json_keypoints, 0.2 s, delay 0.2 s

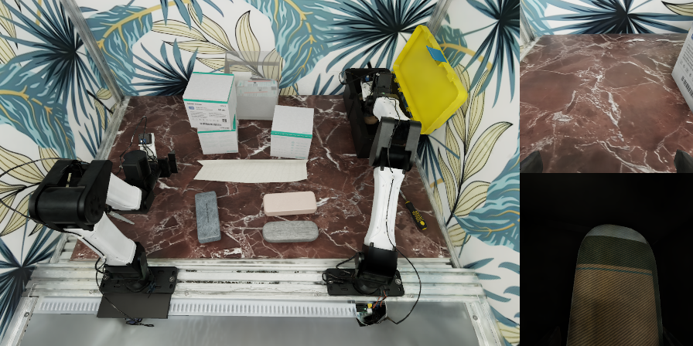R 656 -435 27, 67 -15 -73, 7 -96 26, 68. L 381 312 84, 93 5 -35, 5 -100 -2, 95. Camera -200 -34 832, 56 2 -83, 1 -100 -1
{"right": {"points": [576.2, -417.5, 114.7, 653.4, -393.0, 15.8, 659.3, -477.9, 38.7]}, "left": {"points": [268.6, 305.9, 126.0, 383.5, 254.9, 82.3, 377.9, 369.9, 85.1]}}

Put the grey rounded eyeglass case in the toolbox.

{"right": {"points": [501.0, -421.6, 204.4, 573.4, -373.2, 111.0, 581.0, -460.1, 112.7]}, "left": {"points": [268.6, 305.9, 126.1, 383.6, 254.9, 82.3, 377.9, 370.0, 85.1]}}
